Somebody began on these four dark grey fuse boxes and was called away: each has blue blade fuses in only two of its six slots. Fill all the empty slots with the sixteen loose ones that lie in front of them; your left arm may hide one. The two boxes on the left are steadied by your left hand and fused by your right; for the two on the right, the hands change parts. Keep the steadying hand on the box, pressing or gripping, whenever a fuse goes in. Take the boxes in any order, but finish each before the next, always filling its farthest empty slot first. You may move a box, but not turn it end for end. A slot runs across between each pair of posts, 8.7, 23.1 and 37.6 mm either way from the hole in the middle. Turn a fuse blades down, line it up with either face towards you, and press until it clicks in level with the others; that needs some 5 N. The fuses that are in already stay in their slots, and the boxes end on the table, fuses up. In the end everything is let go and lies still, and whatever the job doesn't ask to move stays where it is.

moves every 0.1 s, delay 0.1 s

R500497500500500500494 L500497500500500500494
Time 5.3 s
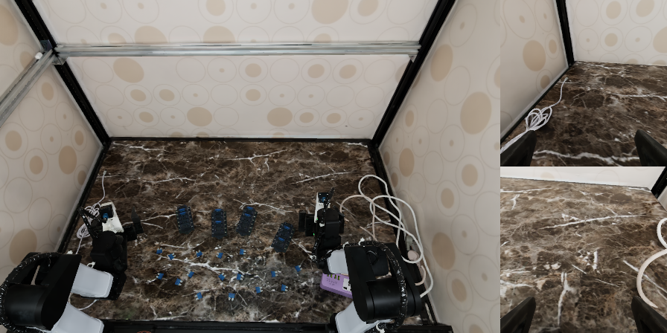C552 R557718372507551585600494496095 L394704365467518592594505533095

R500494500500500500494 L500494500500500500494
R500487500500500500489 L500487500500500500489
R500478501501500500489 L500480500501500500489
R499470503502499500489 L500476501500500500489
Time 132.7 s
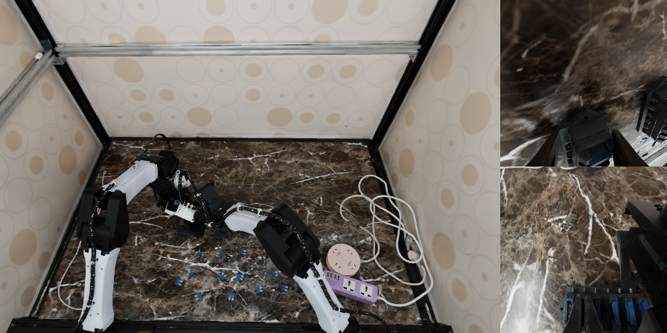C552 R442721364422563506511503599004 L442728378535592484593464493049

R497499501501500500500
R498502501
R500505502
R500505502
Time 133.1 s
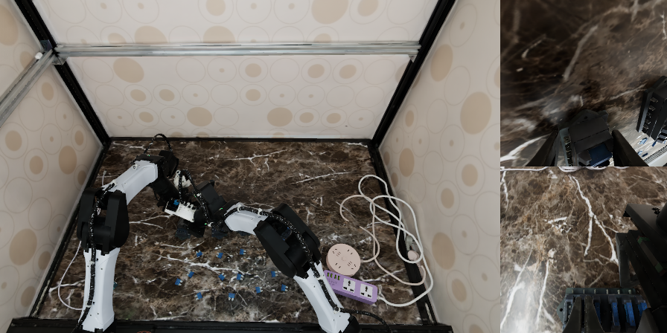C552 R442721364422562506511503599004 L442728378535592484593464493049

R500505502
R500505502
R501505502500501497500
R501505502500501497500
R501505503
R501505502
R501505502
R501505501
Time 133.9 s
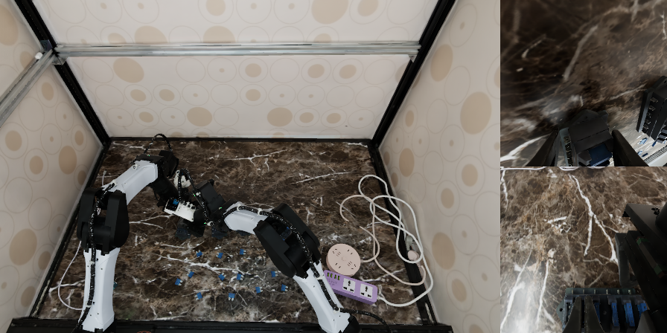C552 R442721364423563506511504599004 L442728378535592484593464493049

R501504501
R501504501
R528553477488502482500
R556602453475504466500
R583629443469506453500
R608653433465509442500
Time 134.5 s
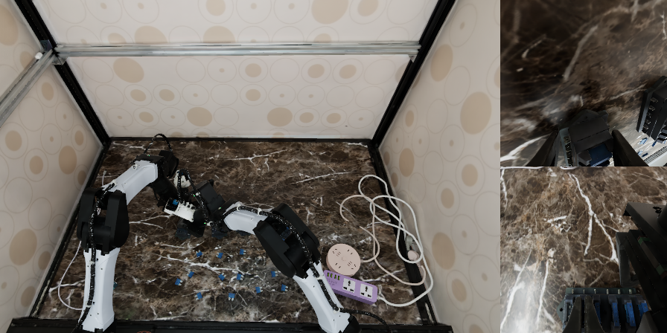C552 R442721364423563506511504599004 L442728378535592484593464493049

R625663411457507434500
R623656411458507436500
R620648411459506438500
R620648412459506438500
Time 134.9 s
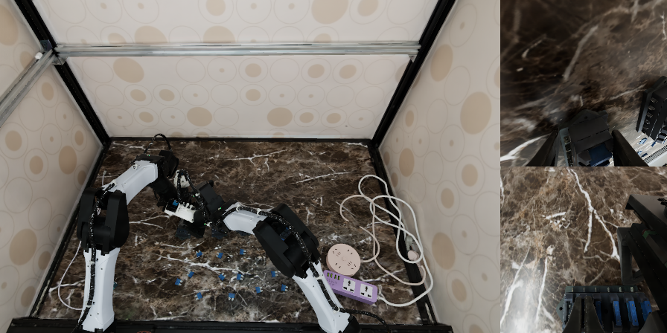C552 R442722364424565506512504599004 L442728378535592484593464494049

R620648412459506438500
R620648412459506438500
R620648412459506438500
R620648412459506438500
R621648412459506438500
R621648412459506438500
R621648412459506438500
R620648412459506438500
R620648412459506438500
R620648412459506438500
R500500500500500500500
hold
R499508502
R502514500497500496500
R504515499497501496500
R506515496497501496500 L502500498
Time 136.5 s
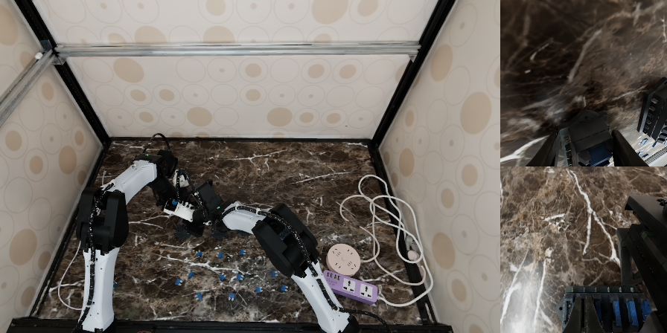C552 R441722365424565506511504599004 L441728379535592485593464493049

R506515496497501496500 L502500497
R507515496497501496500 L502500497
R507515497497501496500 L502501497
R507515496497501496500 L502500497
R506515496497501496514 L502500497
R506515496497501496506 L502500497
R506515496497501496500 L502500497
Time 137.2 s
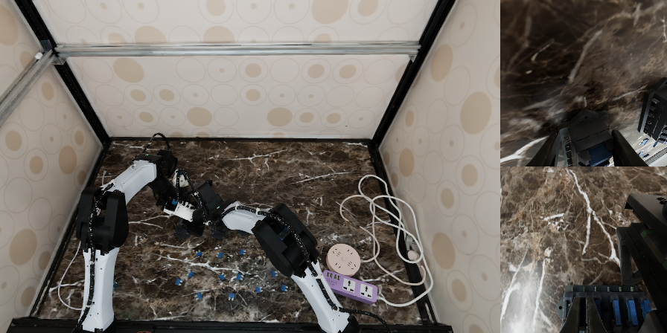C552 R441722365424565506512504599010 L441728379535593485593464493049

R506514496497500496500 L502500497
R506514495496500496500 L502500497
R506513495496500496500 L502500497
R506513494496500497500 L502500497
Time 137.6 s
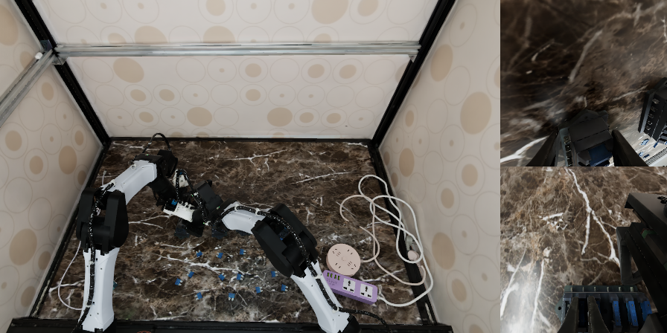C552 R441722365424565507512504599010 L441728379535593485593464493049

R506512495496500497500 L502500497
R506511495497500497500 L502500497
R505506495497500498500 L502500497
R505500496498500499500 L502500497
R509494494499500499500 L502500497
R513487493500500500500 L502500497
R527483488501500501500 L502500497
R539479483 L502500497
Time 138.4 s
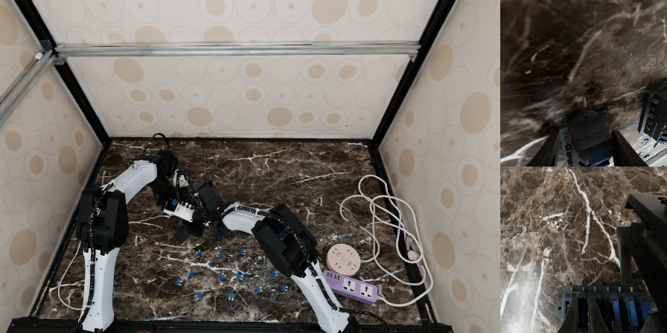C552 R442722365424565508512502599010 L441728378535593485593464493049

R549478480500500501500
R547471481501499504500 L497501501
R533467483503497506500 L497501502
R517455490506496510500 L497501502
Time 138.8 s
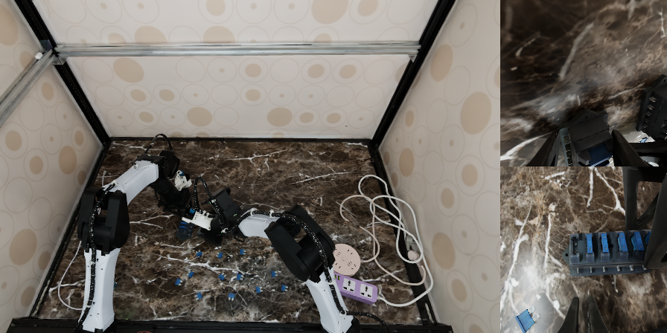C552 R459727359430571508517505598010 L442728377535592484593464492049

R503456495506495511500 L497500502
R496459496506495511500 L497500502
R492459498505494512500 L497500502
R492459498505495512500 L497500502
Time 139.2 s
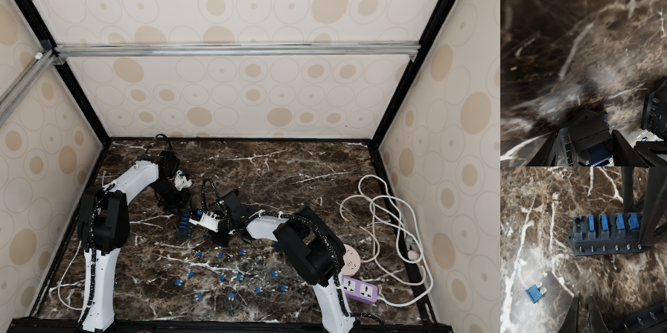C552 R464726357431572509517505598010 L442728377535592484593464492049

R492459498505495512500 L498500501
R491459498505495512500
R491461499505495511500
R491468500505496509500
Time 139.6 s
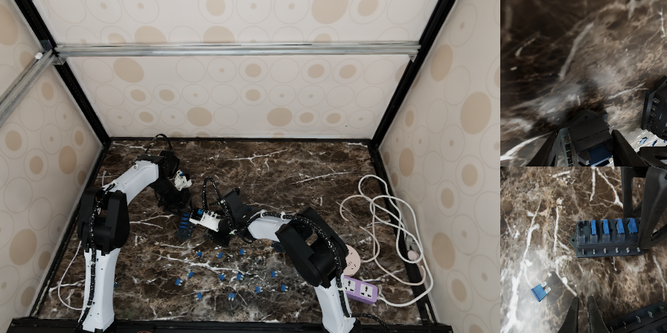C552 R463722357428569508516504599010 L442728377535592484593464492049

R494480499503497506500
R497492499501499503500
hold
R501503499
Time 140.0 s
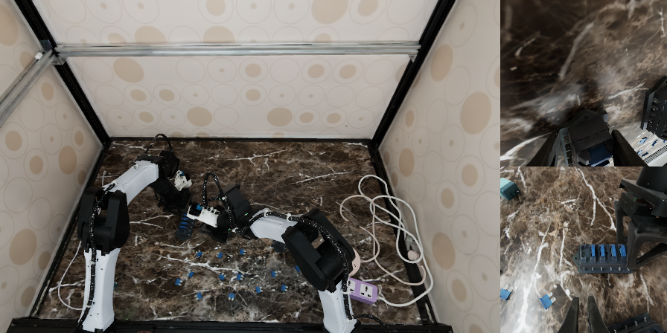C552 R461715357423563509512501599010 L442728377535592484593464493049

R501503500
R501503500
R501502500
R501502500
hold
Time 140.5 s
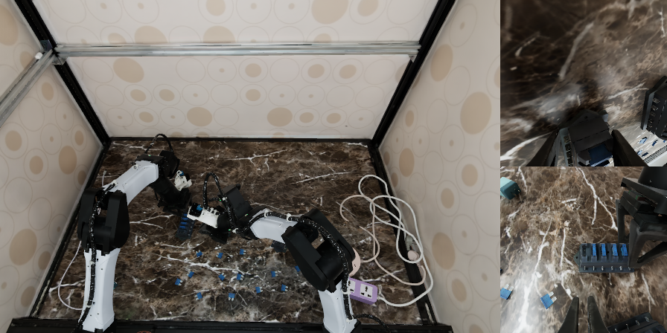C552 R461715357423563508512502599010 L442728377535592484593464493049

hold
hold
R500501501500500499506 L500500501501500499517
R500501501500500499506 L500500501501500499517
L500499502501500499511
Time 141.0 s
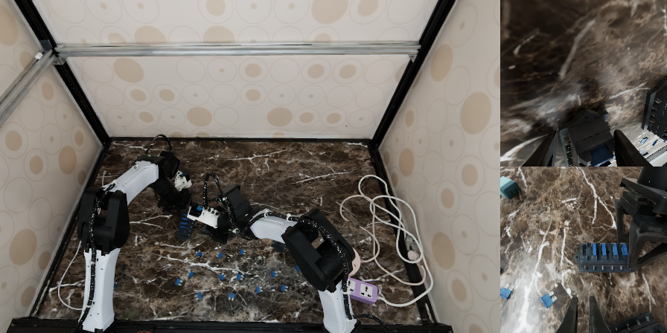C552 R461715357423563508512502599013 L443728377536592483592462493059

L497502502
L496502502
L496502502
R500499501498500500500 L495498503
R499497502496500501500 L493494503
R497488504488499504500 L491485505
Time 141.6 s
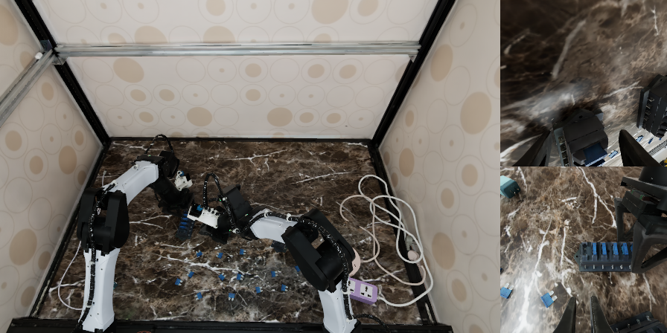C552 R462716357423564508512502599015 L443728377537591483592461493064

R495479507481498507500 L488476506
R493471508469497510500 L485465509
R493473504460495511500 L485457512503501501500
R495481496456494510500 L486456510503501501500
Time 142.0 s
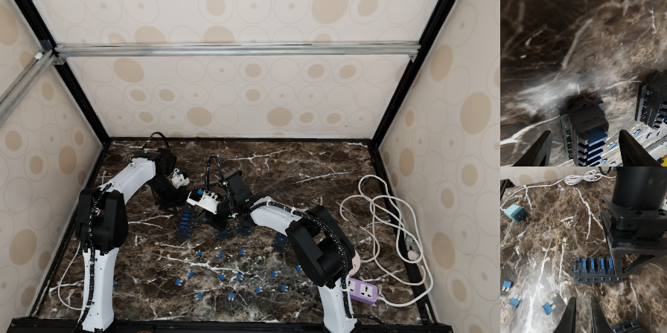C552 R459705363418557501512515598015 L441724378536592483593462495064

R496486489456493508500 L487458506
R498494484464493505500 L490467495499498503500
R498498484472494504500 L492474488497494505500
R500503484481496502500 L497484472494485509500
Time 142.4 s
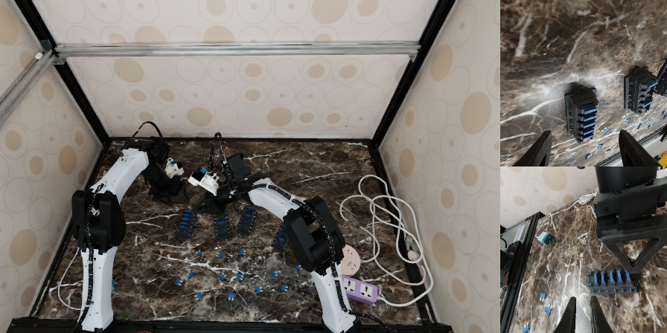C552 R458699366414548483507546589015 L438715380535592483593463496064

R500506488486497501500 L501486462494476513500
R500507492490497501500 L505484457497468516500
R500507494492497501500 L512483462503465518500
R500508495494498501500 L514488466506461518500
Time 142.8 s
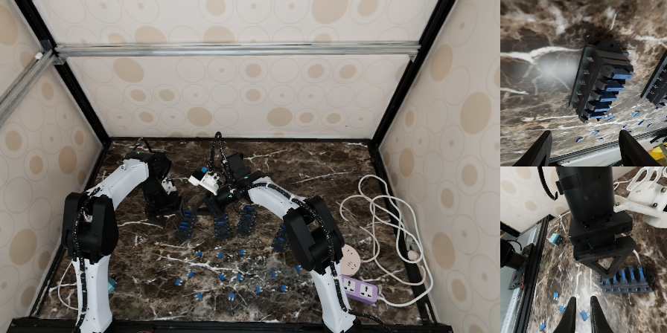C552 R458698363413545477506554584015 L436717362526593474596479520064

R500507496495498500500 L512493468507458518500
R500504497497499500500 L510496470509455517500
R500502498 L510497470510454515500
L511497470512453513500
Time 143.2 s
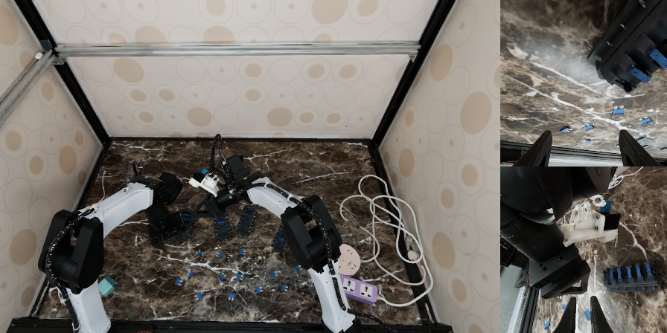C552 R458700362414543474504558581015 L440719343514596478585500552064

L513497470514452511500
L513498472515452509500
L513499473515453507500
L512500485515460504500
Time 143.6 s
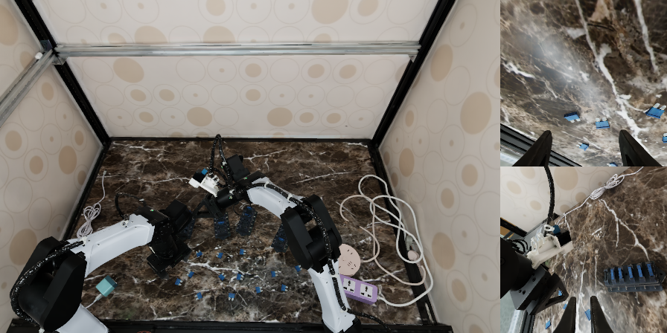C552 R458700362414543473504558581015 L443722325505599487558508581064

L510500493514466502500
L509501506512476499500
L507501511510484498500
L507500515509491497500
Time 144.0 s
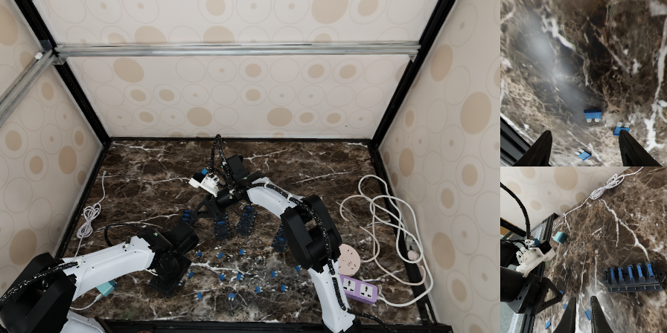C552 R458700362414543473504558581015 L444726318501600494533505594064

L507500514508495497500
L507500512507497498500
L507499511506498498500
L506497511505499498500
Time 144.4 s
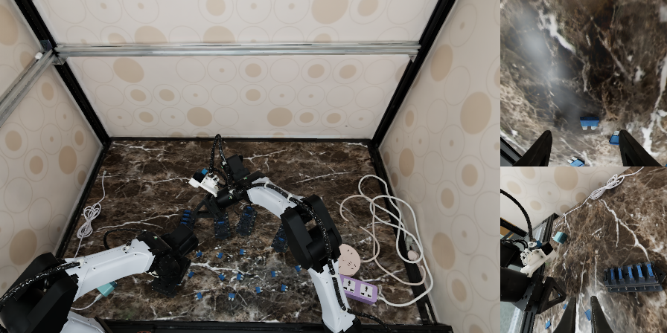C552 R458700362414543473504558581015 L444728319502600498528502596064

L506495510505500499500
L506494509505500499500
L505494509504500499500
L505494509504500499500
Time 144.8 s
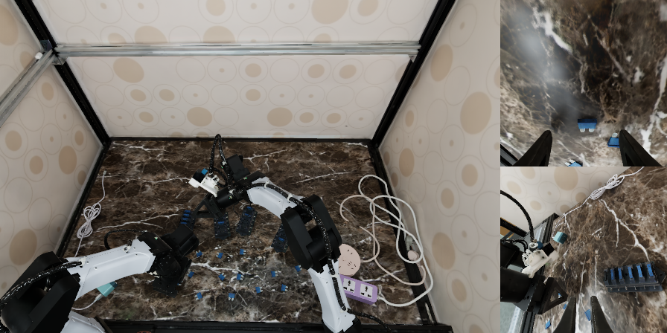C552 R458700362414543473504558581015 L445729319503600498528501596064

L505494508504500499500
L505494507504500499500
L505494507503500499500
L504495506
